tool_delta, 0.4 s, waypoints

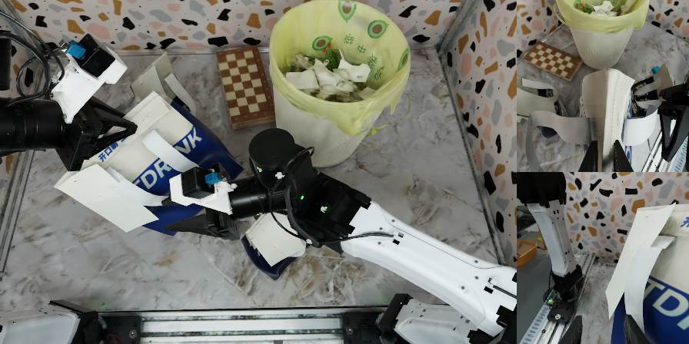R -130 521 172, -97 19 -16, -17 -5 98, 36. L -186 437 273, 63 67 40, 60 -9 -79, 13. Camera 843, -1 91 42, 100 1 0

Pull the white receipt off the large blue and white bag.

R492515525500504547499 L500500500500500500487
